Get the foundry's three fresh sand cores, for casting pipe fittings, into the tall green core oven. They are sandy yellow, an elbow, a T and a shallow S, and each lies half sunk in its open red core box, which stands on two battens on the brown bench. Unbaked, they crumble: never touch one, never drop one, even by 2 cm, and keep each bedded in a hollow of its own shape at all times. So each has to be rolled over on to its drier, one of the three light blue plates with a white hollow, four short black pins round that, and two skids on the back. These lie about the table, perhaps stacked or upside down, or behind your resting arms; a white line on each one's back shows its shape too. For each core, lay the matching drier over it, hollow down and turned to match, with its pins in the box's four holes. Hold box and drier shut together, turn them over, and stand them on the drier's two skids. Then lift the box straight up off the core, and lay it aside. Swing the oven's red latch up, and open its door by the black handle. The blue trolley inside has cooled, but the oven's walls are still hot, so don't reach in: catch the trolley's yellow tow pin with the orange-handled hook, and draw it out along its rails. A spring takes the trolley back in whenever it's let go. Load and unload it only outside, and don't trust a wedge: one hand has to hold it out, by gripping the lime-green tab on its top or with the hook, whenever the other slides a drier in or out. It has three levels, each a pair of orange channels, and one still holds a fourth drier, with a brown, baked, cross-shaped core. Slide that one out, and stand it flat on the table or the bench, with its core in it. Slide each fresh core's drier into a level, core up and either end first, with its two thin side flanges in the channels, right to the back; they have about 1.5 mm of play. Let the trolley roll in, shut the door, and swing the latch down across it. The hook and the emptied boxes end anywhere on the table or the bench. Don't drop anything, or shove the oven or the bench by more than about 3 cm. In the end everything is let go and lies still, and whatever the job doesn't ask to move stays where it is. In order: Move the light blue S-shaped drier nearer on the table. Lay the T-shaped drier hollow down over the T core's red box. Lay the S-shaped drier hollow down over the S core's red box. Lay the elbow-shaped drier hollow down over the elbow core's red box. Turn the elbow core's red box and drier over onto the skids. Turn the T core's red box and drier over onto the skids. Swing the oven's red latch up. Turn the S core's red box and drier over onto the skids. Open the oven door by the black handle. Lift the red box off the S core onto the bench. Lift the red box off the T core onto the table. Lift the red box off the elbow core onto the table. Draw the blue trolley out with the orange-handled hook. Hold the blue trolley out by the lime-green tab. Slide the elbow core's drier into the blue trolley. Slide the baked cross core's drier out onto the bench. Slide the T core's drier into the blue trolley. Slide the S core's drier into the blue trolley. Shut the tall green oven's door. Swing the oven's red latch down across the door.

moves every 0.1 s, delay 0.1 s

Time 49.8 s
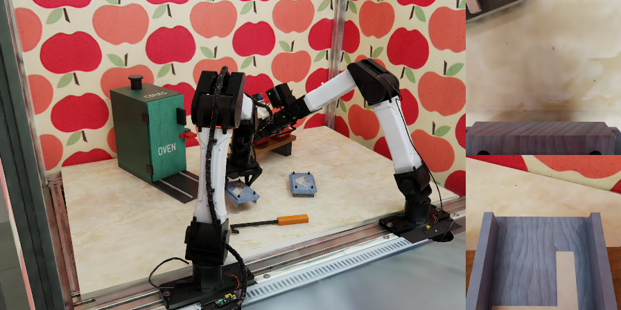C523 R518632602444557560572499569078 L503649530488597519590503543078

R502503501 L502473509506500499490
R501503501 L502475509506500499490
R501503500 L502479507505500499490
R500503499 L502480506505500499490
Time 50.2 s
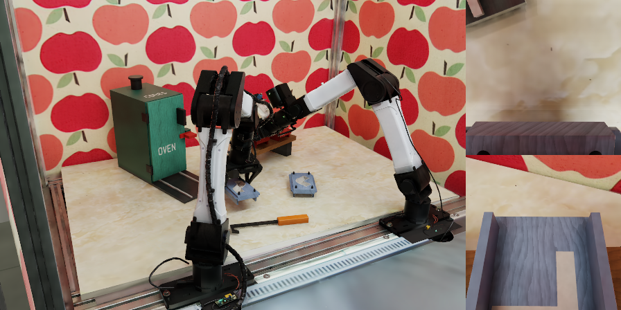C523 R518632602444557560572499569078 L503647530488597519590503543078

R500502499 L502480507505500499490
R500503499 L502480507506500499490
R500503499 L502482507505500499490
R499502499 L501488504504500500490
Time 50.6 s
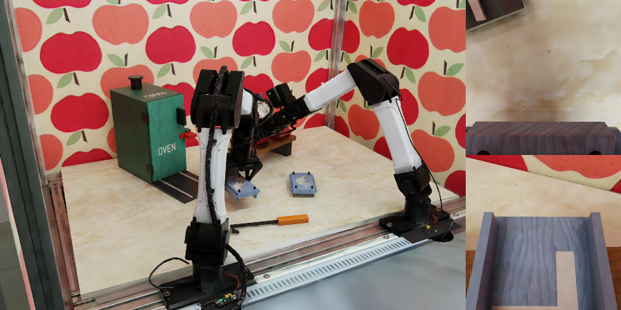C523 R518632602444557560572499569078 L503644531488597521590502543078

R499502499 L501495502
R500502499
R500502499 L500503499
R500502499 L500503499
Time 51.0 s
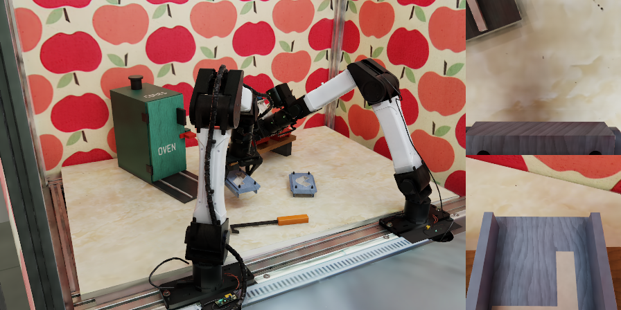C523 R518632602444557560572499569078 L504641532489597524590500543078

R500502499 L499503499
R500502499 L499502499
R500502499 L499502499
R500502500 L499502499
R500502500 L499502499
L499502499
L499502499
L500502499
hold
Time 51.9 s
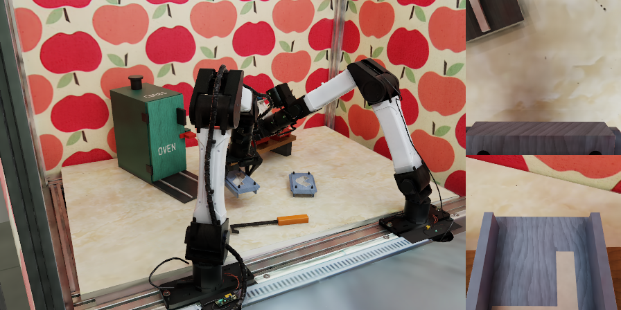C523 R518632602443557560572499569078 L503641532488596523590501543078

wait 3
R501502500
R501502500
R501493503502501501514 L503497504503499495490
R501485506504501502500 L506493508507498491490
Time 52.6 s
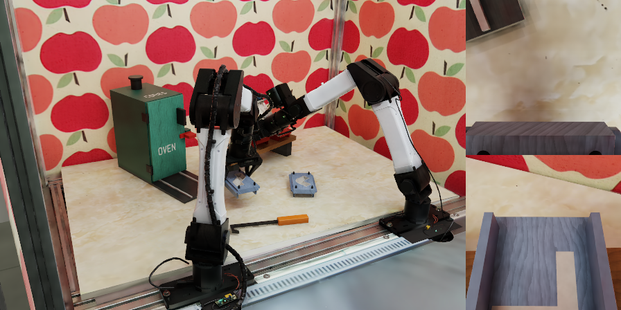C523 R518632602443557559572499569079 L503642532488596523590501543078

R503479505504502503511 L510486511510499485490
R505469505505503504500 L513477514513499480490
R506467503505503504500 L514470517516499476490
R508464501505503504500 L516467518517500474490
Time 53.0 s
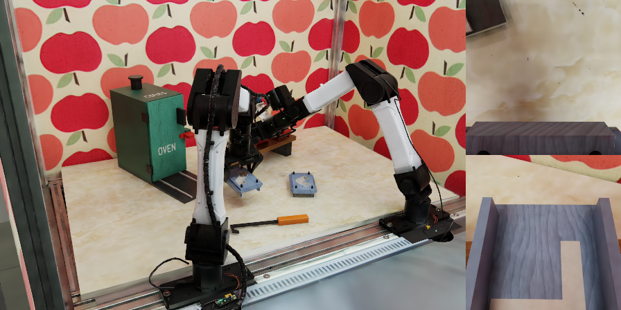C523 R518635601444559558571500570091 L505639533498595531589488544078

R513457495505503504500 L519466518518501473490
R518449488505503504500 L520465519518502472490
R524439481505502506500 L521464519519502472490
R526435476505502508500 L520461520520502471490
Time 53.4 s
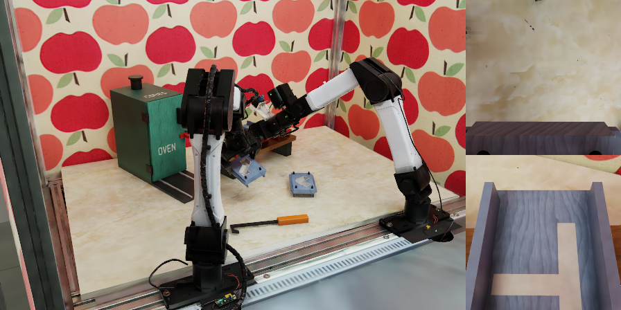C523 R521632598445561557572500570091 L508632536518588544582462542077

R524439478503502513500 L520458520521502471490
R519446480500502518500 L520455521522503471490
R516455478495502522500 L520452522523503471490
R515459475492502524500 L520450521523504472490
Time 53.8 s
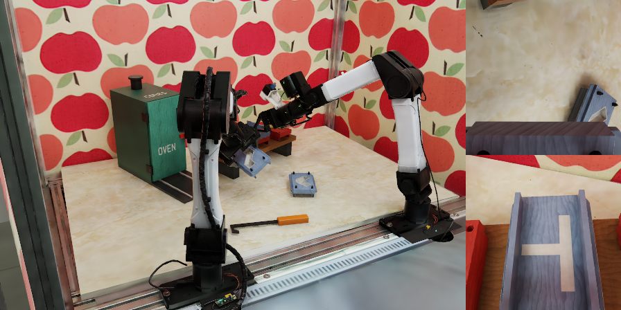C523 R527621590439558555571508570091 L512625539537574556569438537077

R515456473491503527500 L519448521524504472490
R513451471491503529500 L518445520525504472490
R512449471491503530500 L517444521527503472490
R512449471491503530500 L515443523528503473490
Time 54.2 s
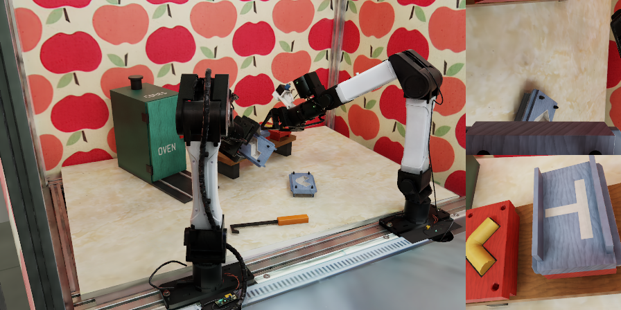C523 R531619581432556548570529566091 L516619542550558565554421529077

R512451470490502530500 L516438521529503474490
R512452469490502529500 L516434518530503474490
R512453468490502529500 L514437515529503474490
R513453468490502529500 L514443512527503474490
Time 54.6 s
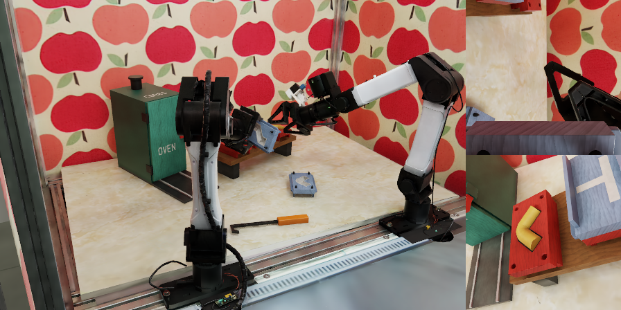C523 R535613570421547541562554557091 L519609547558532575532407515077

R514454468490502530500 L513452510523503476490
R514455469489502530500 L514457507520504478490
R514456469489502530500 L512465505516504482490
R515455469489503530500 L510474504512503485490
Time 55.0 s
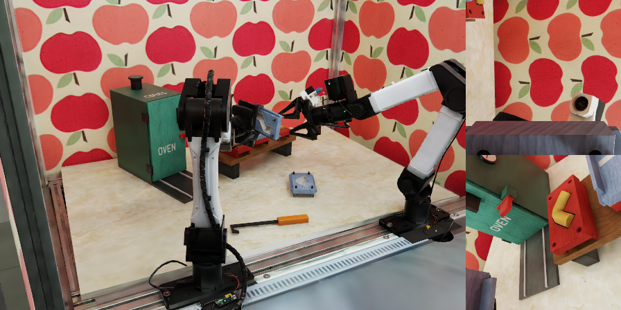C523 R540607559413533536547577543091 L522600552561505579508400501077

R516457470489504529500 L507479501509503490490
R518458472489505529500 L505483500508502494490
R517463474488505527500 L503484499508502497490
R516469476488505524500 L503486499508502498490
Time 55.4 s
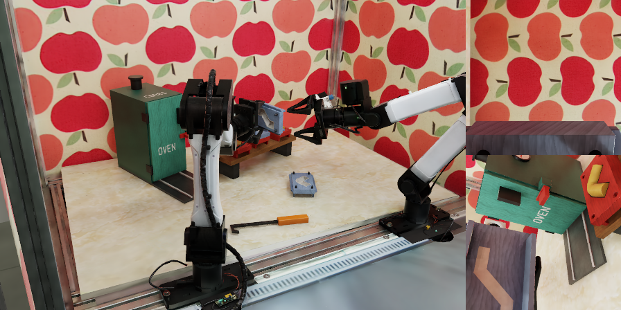C523 R544602548407520532529592528091 L524598552562498579498400498077

R514472479489504522500 L503488499508502499490
R513473483491504520500 L503489499507502499490
R507473490494505518500 L503490499507502500490
R502472495497505517500 L503492499505502500490
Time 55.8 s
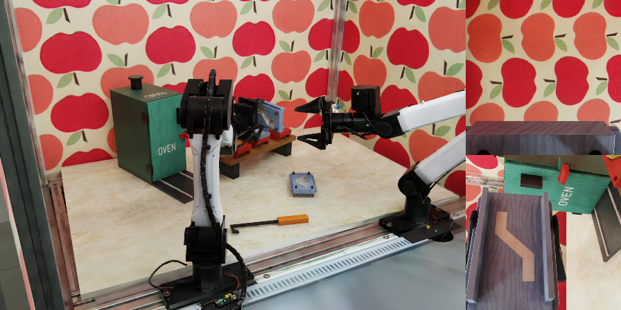C523 R546601540405512529517598514091 L524597553562495578497400496077

R497474501500506514500 L502493499504502500490
R496476506502506512500 L502495499
R497477508503506510500 L501497500
R499474508505506511500
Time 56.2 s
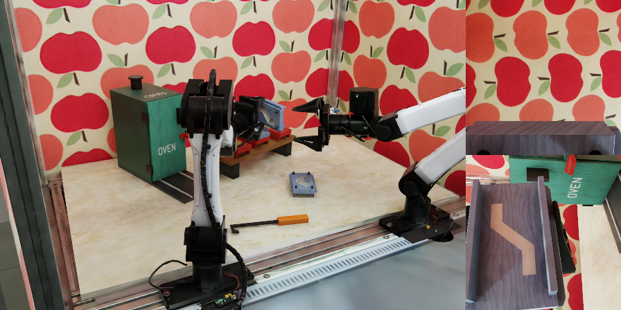C523 R543601537404509528511599506091 L524595552563491577496400492077

R499471507506506511500
R499470507507505510500
R498471507507505509500
R498469507507505510500
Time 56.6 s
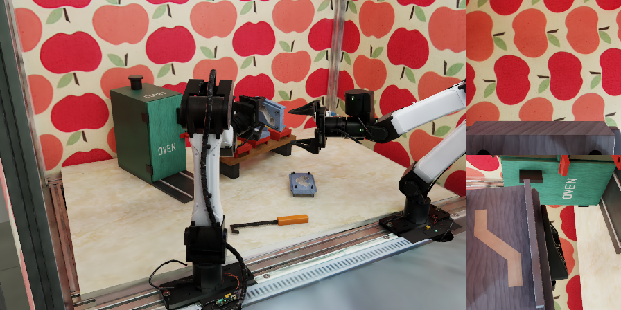C523 R542602538405510528512599504091 L524595552563491577496400492077

R500466506507505511500
R502465506508505511500
R504464506508505511500
R504465506508505511500
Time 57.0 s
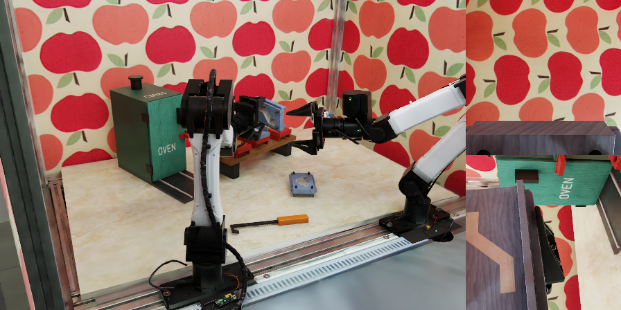C523 R540604538405511528513599503091 L524595552563491577496400492077

R504465506508505511500
R504466506508505511500
R504469505507504510500
R503476503505503507500
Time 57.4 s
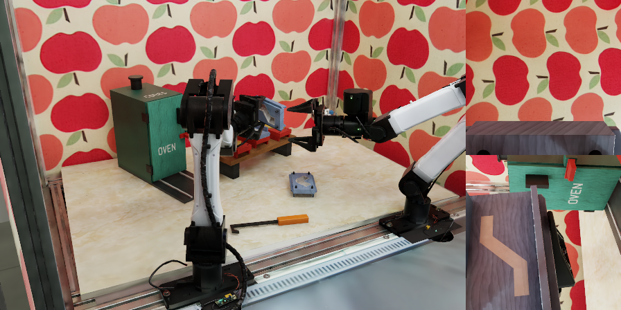C523 R540601539405508530510599505091 L525594552563491577496400491077

R502486501504502504500
R501495500
R500502500
R500504500
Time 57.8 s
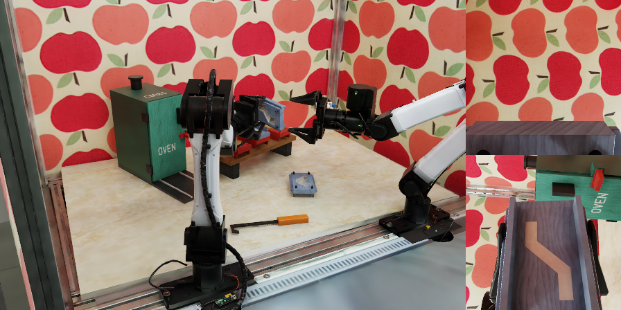C523 R541594540406499533503599510091 L525594552563491577496400491077

R500504499
R500504499
R500504499
R500504499
R500504499
R500504499
R500504500
R500504500
R500504500
R500504500
R500503500
R500503500
R500503500
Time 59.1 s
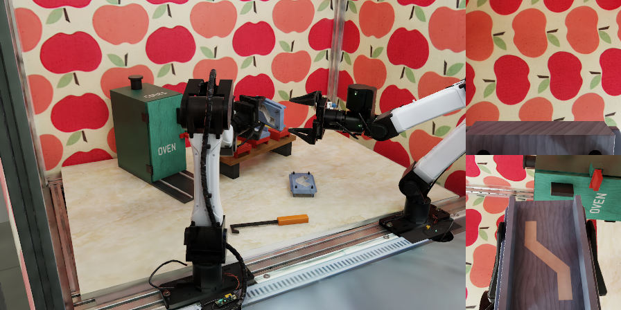C523 R541594540406500533503599511091 L525595552563491577496400492077

hold
R500502500
R494499501500499501500
R488497501501499503500
R479497502502498503500
R475492503502498505500
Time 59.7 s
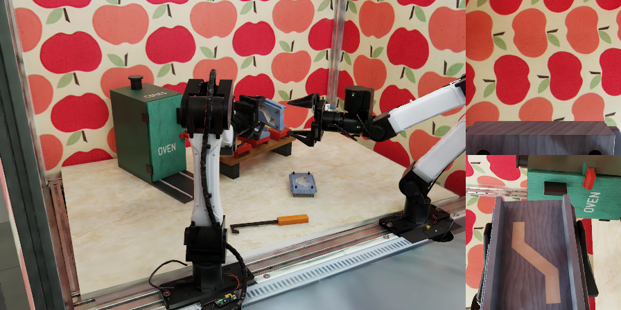C523 R539597540405503532506599509091 L525595552563491577496400492077

R481484503503499507500
R483481505503500507500
R484482504503500506500 L500498499
R483482505502500505500 L500498499
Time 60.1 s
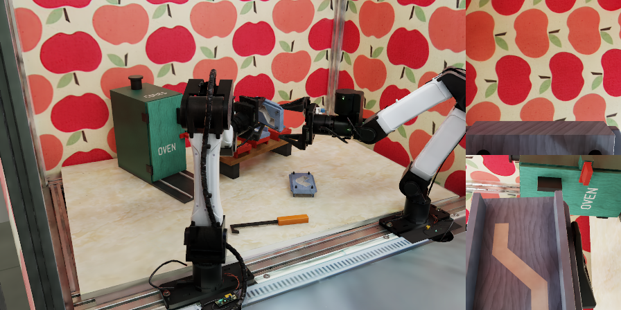C523 R533599541405503531506599509091 L524595553563492577496400492077

R485483503502499505500 L500498499
R486485500502498504500 L501498499
R485487498502497504500 L501498499
R484488497502496503500 L502498499
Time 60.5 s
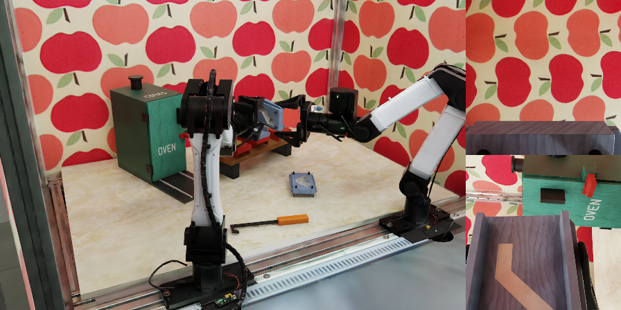C523 R531598544406502534505599509091 L524595553562492578496400493077

R484489495502496503500 L502498498
R485490493502495502500 L503498498
R487491491501494502500 L504499498
R489491490501494502500 L504499498
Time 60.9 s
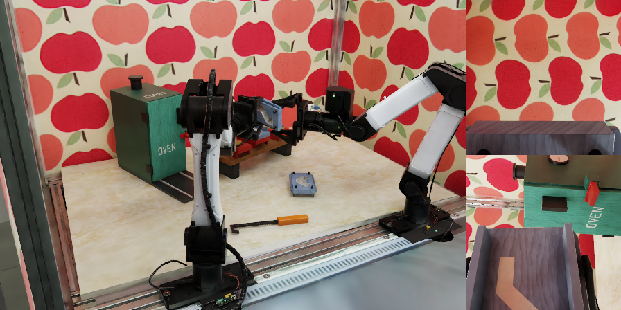C523 R529597546407501536505599509091 L523595553562492578496400492077

R490491488501493502500 L504499498
R490492488501493502500 L504499498
R490492488501493502500 L504500498
R490492488501493502500 L504500498
R491493489501493502500 L503500498
R491494488501493502500 L503501498
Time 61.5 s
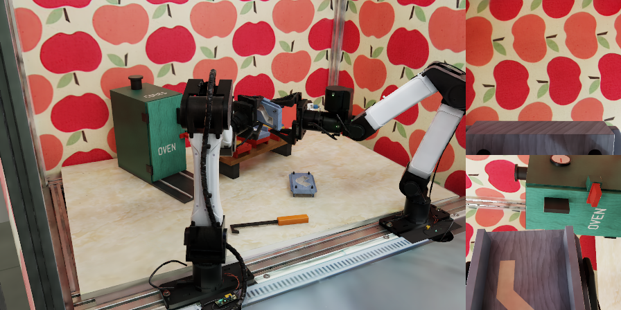C523 R528597547407501537504599509091 L523594553562491578496400491077

R491494488501493502500 L504501498
R499500485500493500500 L504501498
R508507482499492497500 L503502498
R514508480499492497500 L504502498
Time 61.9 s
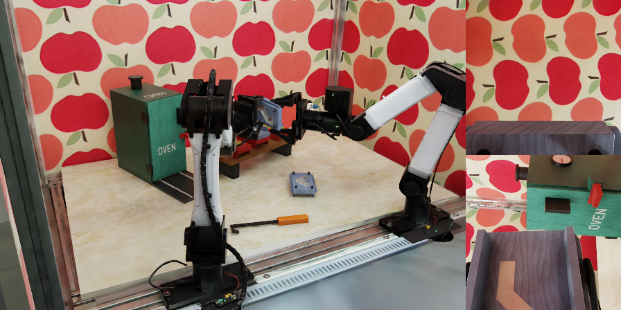C523 R528597547407500537504599510091 L523594553562491578496400491077

R518509479499492497500 L502501499
R519509481499493498500 L496501502
R519509484499494498500 L492501504499496500490
R516508491500497498500 L491501504499496500490
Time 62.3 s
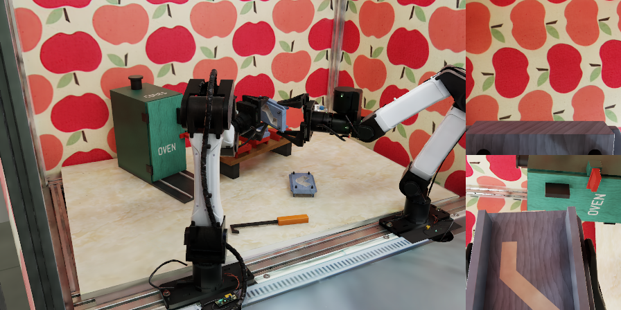C523 R534597541405501532504599510091 L527595551566491575496400491077

R511505497 L493501503499496500490
R500497502501501501500 L494500502499497500490
R492492506501502503500 L495500502
R489493508501502502500 L496499501
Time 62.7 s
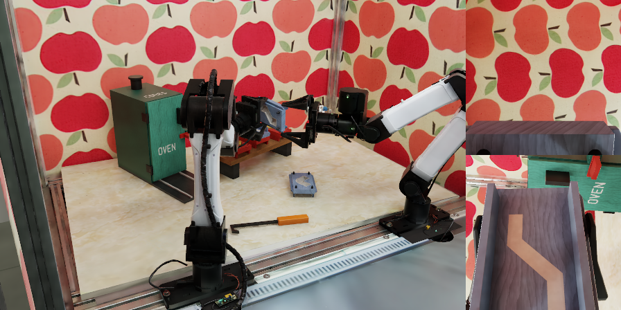C523 R536597538404501529504599510091 L526595552564492576497400492077

R489490509502503503500 L497498500
R492490508502503503500 L498496499
R495489507502503503500 L500496499
R498489508502503503500 L500496499
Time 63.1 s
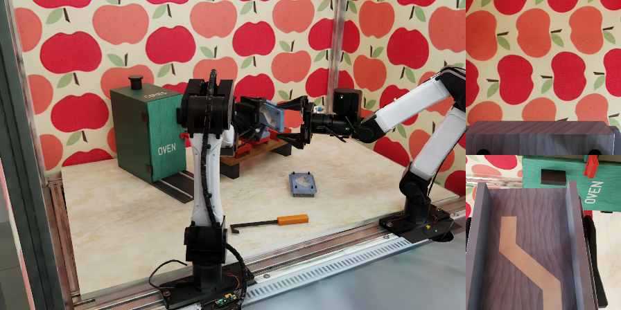C523 R532598539404502528505599509091 L525596552563493577497400493077

R499490507501503503500 L500497499
R500491507501503503500 L501498499
R500492507501503503500
R500492507501503503500
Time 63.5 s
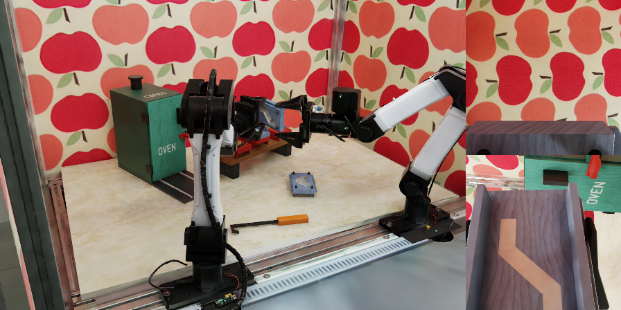C523 R531597540404502528505599510091 L525595552563492577497400492077

R500492506501503503500
R501493505501502503500
R501494503
R501497502
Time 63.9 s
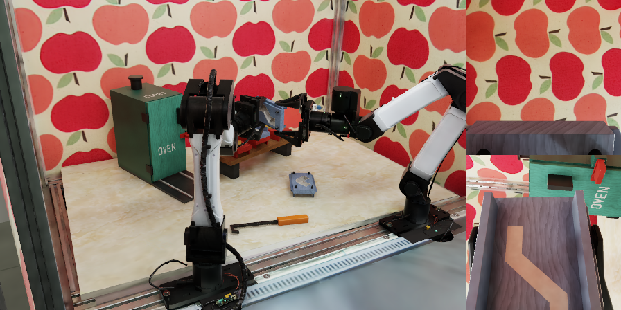C523 R531596540404500529503599510091 L525595552563492577497400492077

hold
hold
hold
hold
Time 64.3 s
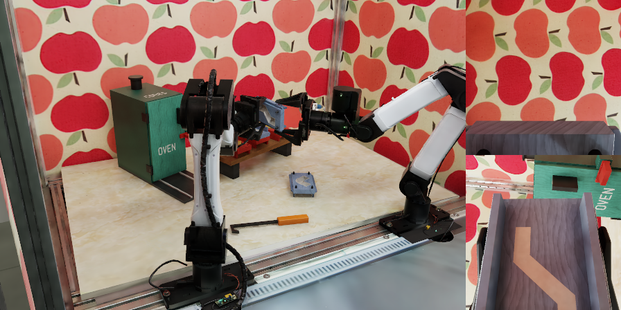C523 R531595541404498530502599511091 L525595552563492577497400492077

hold
R505501499
R510502498500500499500
R507500498
R503501496500500499500
R495507498
R490509500
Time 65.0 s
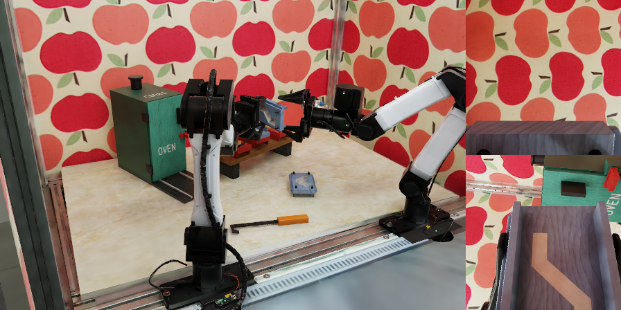C523 R533593542405496531500599512091 L525595552563492577497400492077

R487507502
R488502501
R490498499
R491498499
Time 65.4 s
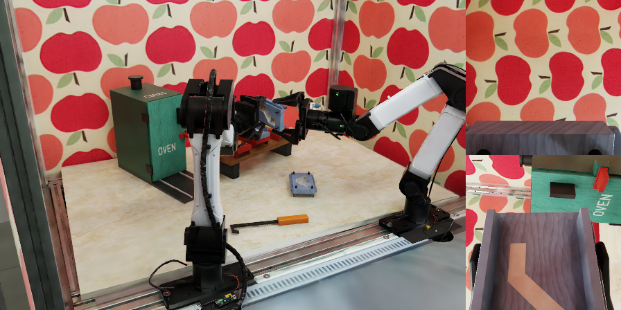C523 R529595543405499531503599511091 L525595552563492577497400492077

R491499499
R491500499
R493499498
R495498497
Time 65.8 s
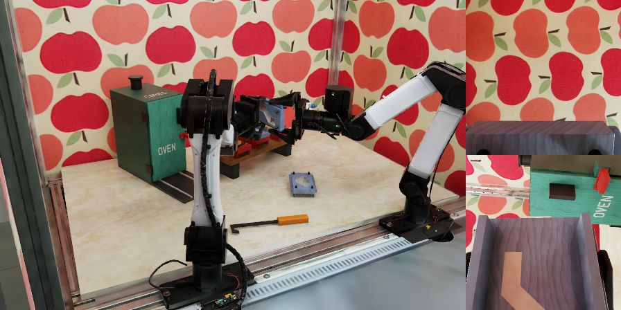C523 R527596544405499531503599511091 L525595552563492577497400492077

R497497497
R498497497
R498498497
R498499497
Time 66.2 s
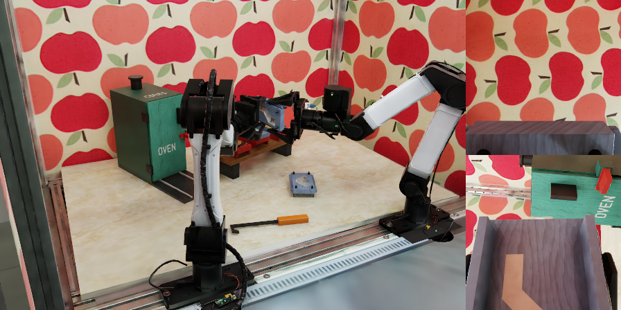C523 R526596544405499531502599511091 L525595552563492577497400492077

R499499497
hold
hold
hold
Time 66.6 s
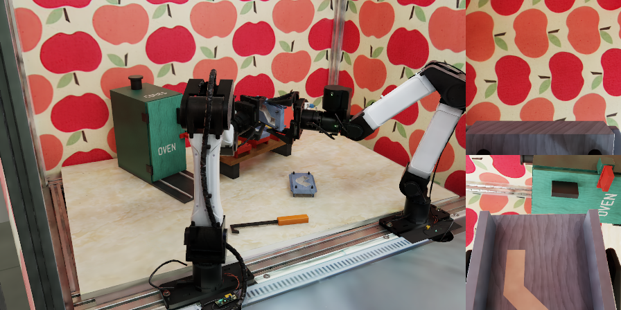C523 R526595543405499531502599511091 L525595552563492577497400492077

hold
R500500500500499500477
R500500500500499500477
R500500500500499500488
R500500500500500500492
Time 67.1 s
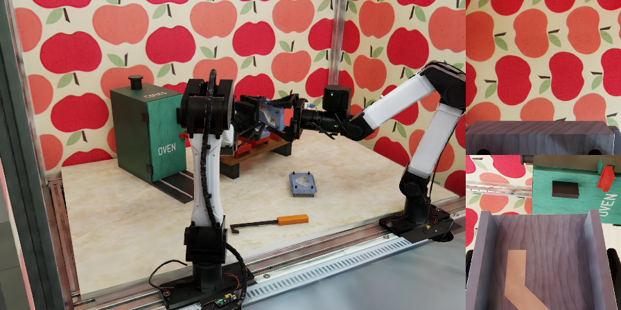C523 R526595543405499531502599511078 L525595552563492577497400492077

R500500500500500500492
R500500500500500500492
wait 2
L500502500500500500506
L500503500499500500500
L500504498498501500514
L500505495498502500511
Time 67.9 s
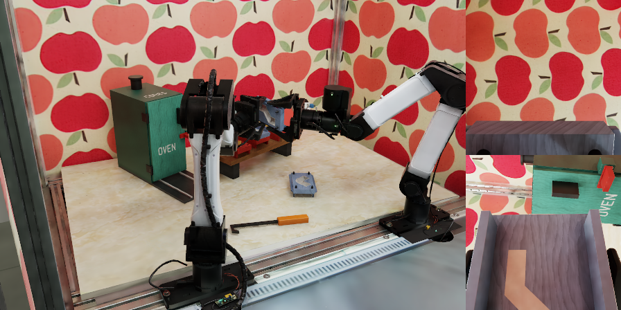C523 R526595543405499531502599511078 L525595552563492577497400492080

L498506494498502500511
L495506493
R500502500499500499490 L488510485497501501500
R500503499 L481514477496501501500
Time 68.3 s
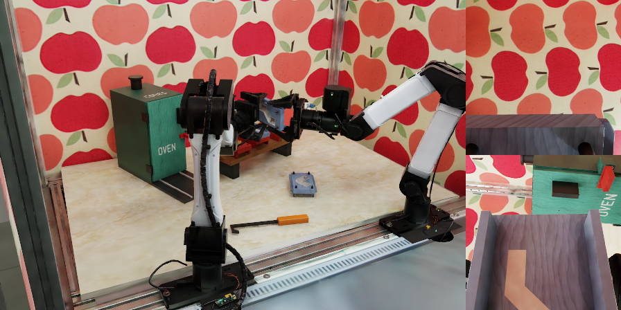C523 R526595543405499531502599511078 L525593551565490575496401491092

R503506502501498495490 L477524471493501503500
R506508505504497492490 L477530469490501504500
R505506503503496492490 L485528478490501504500
R509505507506496490490 L498528486489503508500
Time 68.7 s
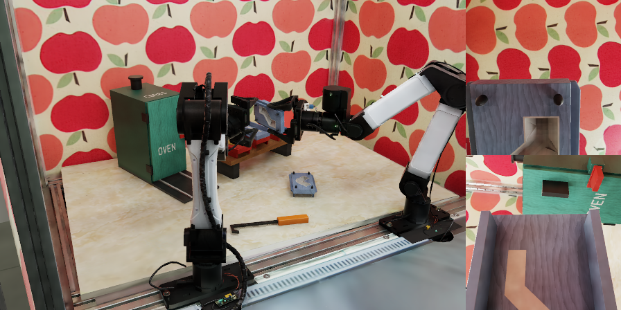C523 R526598544405503530507599512078 L518595543565492576497400492092

R511504509509495489490 L509529493487505512500
R516503518513496486490 L513534495485505518500
R518503523516496485490 L515534498485504522500
R518506525517496482490 L519533496486506526500
